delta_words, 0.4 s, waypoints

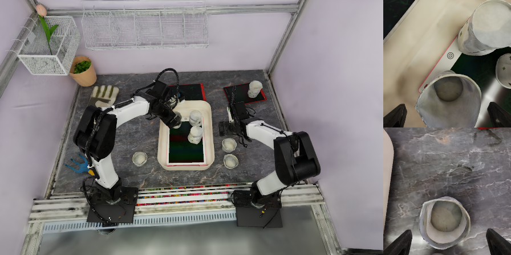R 210 861 495, -6 88 47, 99 0 14, 91. L -74 827 535, 38 88 28, 61 -1 -79, 91. Camera 916, 2 87 50, 100 -2 0

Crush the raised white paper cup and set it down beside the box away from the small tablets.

R left 1 up 20 near 8 tipaway 1 ccw 1 open 1 L right 8 down 5 away 4 tipaway 1 tipright 1 open 1
